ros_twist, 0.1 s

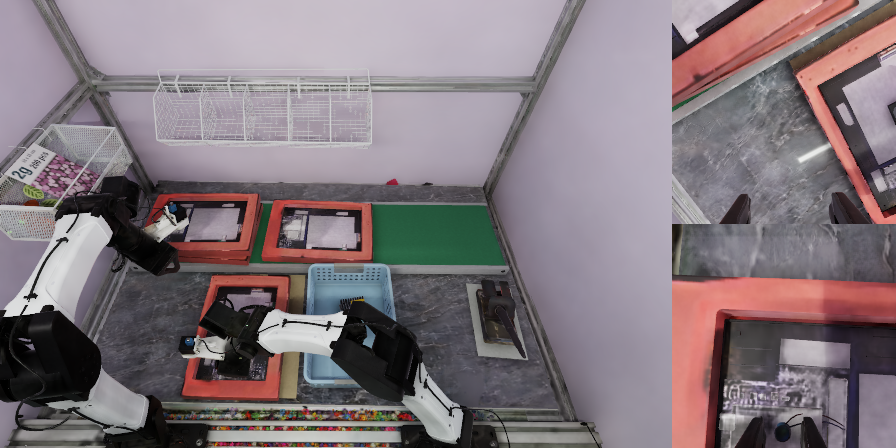R 157 190 32, -2 49 -87, 100 4 0, 19. L 330 323 185, 21 -13 -97, -50 -87 1, 47. Camera -108 -61 873, 63 0 -78, 0 -100 1

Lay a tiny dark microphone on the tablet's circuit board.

right_twist: {linear: {x: -0.007, y: -0.023, z: 0.032}, angular: {x: -0.08, y: 0.06, z: 0.00}}
right_gripper: {position: 0.036}
left_twist: {linear: {x: 0.000, y: 0.000, z: 0.000}, angular: {x: 0.00, y: 0.00, z: 0.00}}
left_gripper: {position: 0.048}
